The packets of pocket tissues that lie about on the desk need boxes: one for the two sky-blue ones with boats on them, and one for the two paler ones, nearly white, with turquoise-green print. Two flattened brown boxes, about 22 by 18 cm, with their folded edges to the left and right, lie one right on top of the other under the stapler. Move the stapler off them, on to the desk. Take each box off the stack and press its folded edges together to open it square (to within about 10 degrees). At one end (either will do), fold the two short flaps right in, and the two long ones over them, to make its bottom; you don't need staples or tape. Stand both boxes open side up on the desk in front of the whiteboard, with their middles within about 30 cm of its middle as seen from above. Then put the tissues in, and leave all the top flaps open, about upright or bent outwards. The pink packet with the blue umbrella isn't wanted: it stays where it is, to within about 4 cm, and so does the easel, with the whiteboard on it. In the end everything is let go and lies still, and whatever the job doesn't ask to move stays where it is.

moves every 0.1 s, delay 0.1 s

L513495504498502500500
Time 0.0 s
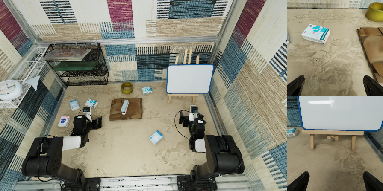C552 R567703374502527596600498499093 L412713372500552586600500500093

L527489507495504500500
L538482512494505501493
L540474516494504501493
L537477514493502501492
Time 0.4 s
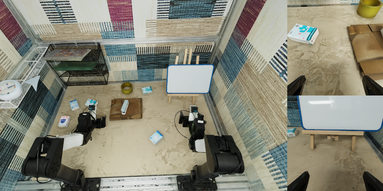C552 R567703374502527596600498499093 L421711374506556583600501493089

L535484510491501501500
L535490508490501501494
L535494508489502501500
L536499509489502502494
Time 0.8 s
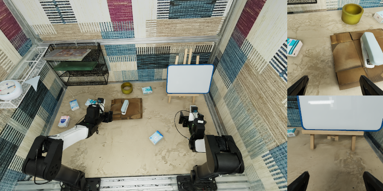C552 R567703374502527596600498499093 L435704379511560579599501486080

L537503509488502502500
L536505509489502502494
L531505508491501502500
L524504506492500502500
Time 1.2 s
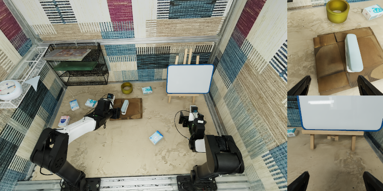C552 R567703374502527596600498499093 L448703382514568572598500480073

L514503504495499501500
L512501504496499501500
L511501505497499501500
L513500506497499501500
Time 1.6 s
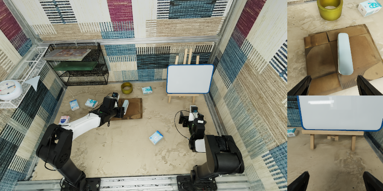C552 R567703374502527596600498499093 L453705383515572568598500479072

L513499506
L511499506498499501500
L510499506498499501500
L510500506
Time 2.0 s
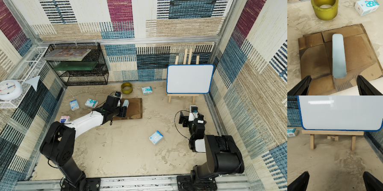C552 R567703374502527596600498499093 L457705384515574566597500477072

L510500505498500501500
L507500504
L505499504
L503499504
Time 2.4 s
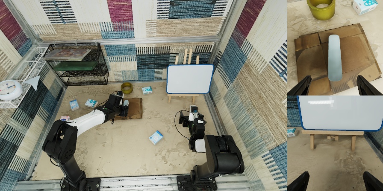C552 R567703374502527596600498499093 L459705384515575564597500477072

L503498504
L503498504
L503498504
L503498503
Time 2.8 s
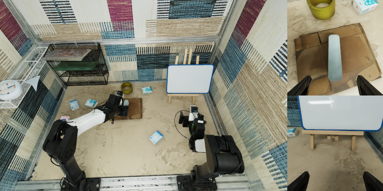C552 R567703374502527596600498499093 L459705385515575564597500477072

L502500502
hold
hold
hold
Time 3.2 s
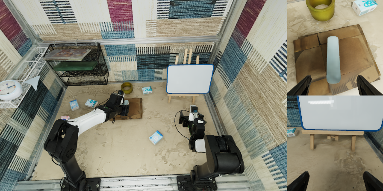C552 R567703374502527596600498499093 L460705385515575564597500477072

hold
hold
L501510507500499499490
L501522513500498499490
L502531519501498499487
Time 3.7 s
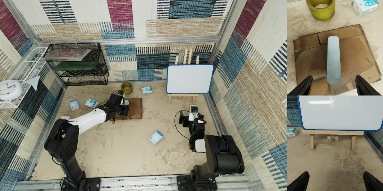C552 R567703374502527596600498499093 L460706386514576564597500478065

L501533522502497499492
L502524525503498499487
L503515528505498498491
L501503523506499497495
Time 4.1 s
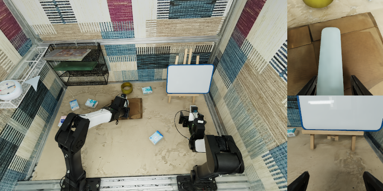C552 R567703374502527596600498499093 L462720389513578561598501478049

L498497516505499498500
L497494509504499498465
L498495507503500499465
L498496506503500499482
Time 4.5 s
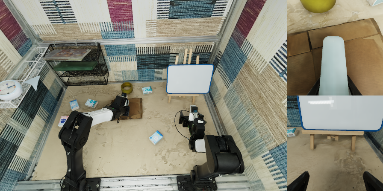C552 R567703374502527596600498499093 L462721393513577563598501479029

L499496505502500499486
L499496505502500499486
L499497505502500499486
L500497504
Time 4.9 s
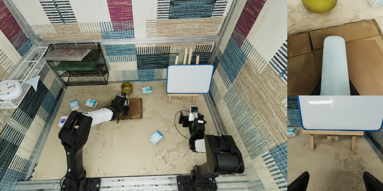C552 R567703374502527596600498499093 L461720394512576564598501480027

L502497503
L500484498501500499490
L497470494500499499490
L496465493
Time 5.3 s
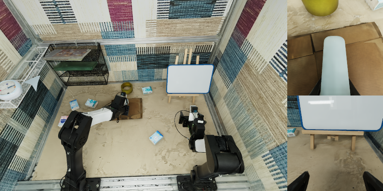C552 R567703374502527596600498499093 L461720394512576564598500480027

L487466484501494499490
L479472476502490499490
L470483466501486499490
L464495459499483501490
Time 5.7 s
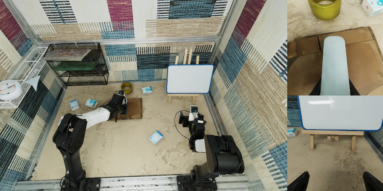C552 R567703374502527596600498499093 L460713392512575565598500483027

L463499460499482501490
L463496462501482500490
L463494463502482500490
L463493463502482500490
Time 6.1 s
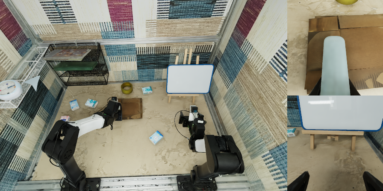C552 R567703374502527596600498499093 L449714378501577564600500498027

L463493465503481500490
L463495464502481500490
L461498462501481501490
L460499460500481502490
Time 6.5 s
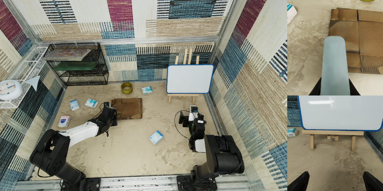C552 R567703374502527596600498499093 L440713369493575565599499513027

L459502459499480502490
L459505459499480502490
L467518467499485503490
L474529475498489503490
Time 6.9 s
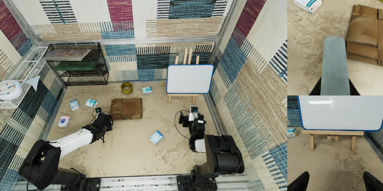C552 R567703374502527596600498499093 L431713359483575564596498528027

L483529484498493503490
L488522492500494502490
L492513496502496502490
L492508497502496502490
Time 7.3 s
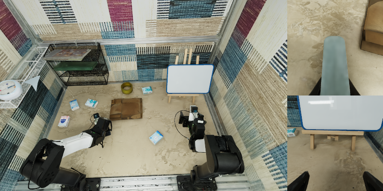C552 R567703374502527596600498499093 L427721355480576561595499532027

L491506495501496503522
L491505494500496503522
L490505492499496503517
L490507489498497503500
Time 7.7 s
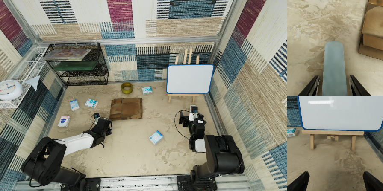C552 R567703374502527596600498499093 L428721357480574564594497533047

L490508488497497504500
L490509488496497504500
L491508489496498503500
L494506491497499503500
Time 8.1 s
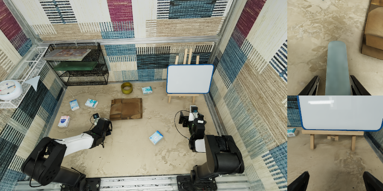C552 R567703374502527596600498499093 L427722356478574564594498534048

L496490492497499502500
L498472495
L500455499
L501456504
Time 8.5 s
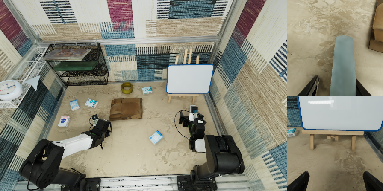C552 R567703374502527596600498499093 L425720353476576561593501536048

L504462504501506500500
L506471502499512500500
R490494497498497496500 L512475509500520500500
R480488494497494492500 L518474519502526498500
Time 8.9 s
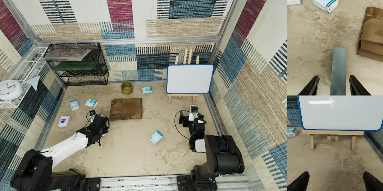C552 R567704374502528596600498499093 L425709354478574563594501533048

R468490494495490486490 L524476525503531497496
R459497496493488482490 L528475529505534496500
R457508498490487478488 L532473532507535495495
R459511498490488477493 L534473533508536495500
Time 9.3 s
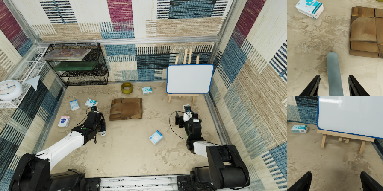C552 R556700372494531595599487511083 L427706359492576565599500512044

R461508499491488476490 L535476533508537495500
R461505499493488476494 L534478532508537495500
R461505500493488476491 L534479532509537495500
R461508499492488476493 L535478532510537495500
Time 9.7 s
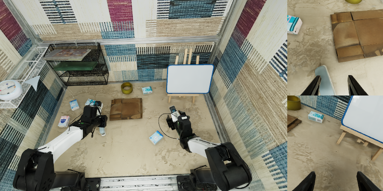C552 R541703371486541590591469528071 L432704366513575565599496485042

R462512498491489475490 L535479532511538494495
R462513497491488475493 L535480532511538494495
R462513497491488475491 L534482531511537494495
R462513497491488475494 L534484529511537494500
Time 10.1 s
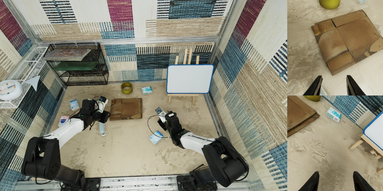C552 R527705371483550585577453544058 L437703374534573560590493457037

R462513497491488475490 L533487526511537494500
R462513496491487475493 L531490523510537493500
R462514495491487475490 L530494520509537493500
R462514495491487475494 L529496517509537493500
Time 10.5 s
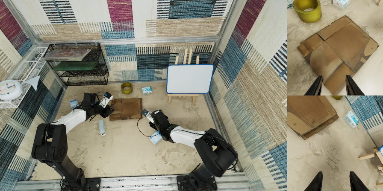C552 R512707371483560578557442558046 L443704384552569551574494433036

R462515494491487475491 L528499515508537493494
R463515494491486475493 L527501513508537493494
R465516493491486474490 L526503511507536493495
R465516493491486474493 L525504509506536492500
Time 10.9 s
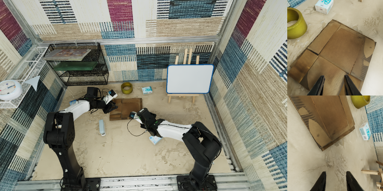C552 R497710371485569570535437569034 L448708391566566536551496414030

R479514493493490480500 L520500501504527492500
R482513492493491481493 L518499499504525492500
R486513492493492481494 L516499496503524492500
R480512494494491482500 L517498503503523491500
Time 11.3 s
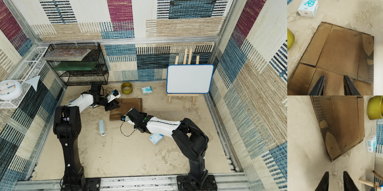C552 R487712370489576564516437576025 L452711395574564521529498404029

R486510493495493486500 L514498498502518492500
R493513493496495488500 L513501493500514492500
R497515496496496490500 L513501493500512492500
R495515498497497491500 L513501499501511491500
